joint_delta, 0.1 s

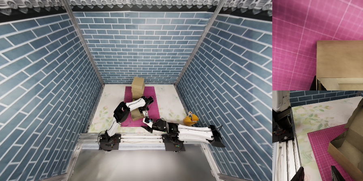R joints 76 48 24 -1 3 1, 87 -6 164, 28 86 -43, 95 -31 1, 41. L joints -53 124 101 -68 0 108, 253 -24 54, 0 1 -100, -33 94 1, 7. Camera -123 62 884, 64 -1 -76, 0 -100 1

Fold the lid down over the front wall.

R500500500500500500499 L498503578392500494509
